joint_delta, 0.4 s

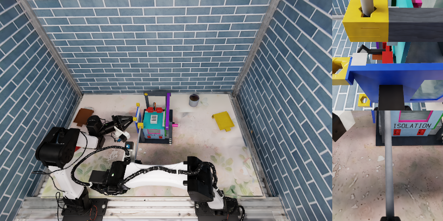R joints 86 113 102 -76 45 86, 150 67 179, 70 -3 -71, -4 -100 0, 7. L joints -6 110 40 67 57 91, 402 123 151, 46 -89 -2, -3 1 -100, 22. Camera -120 -86 875, 63 1 -78, 0 -100 -2

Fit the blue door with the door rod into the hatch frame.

R500500500500500500493 L470510499534468491478
